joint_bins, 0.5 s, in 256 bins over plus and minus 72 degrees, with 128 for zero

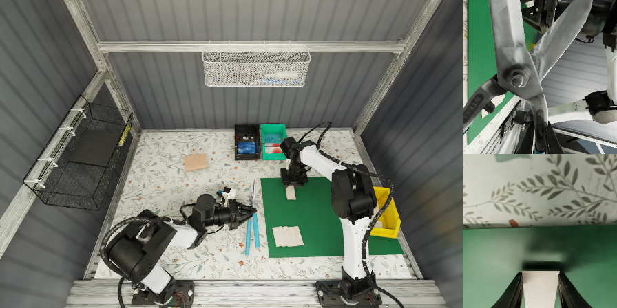R joints 18 126 98 -62 1 19, 397 -174 21, -2 0 -100, -2 -100 0, 35. L joints -35 92 22 59 43 -93, 233 2 128, 20 -97 -16, 20 -12 97, 13. Camera -108 61 900, 61 2 -79, 0 -100 -2

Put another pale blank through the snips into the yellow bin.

133 119 126 127 121 176 62 128 128 128 128 128 128 0
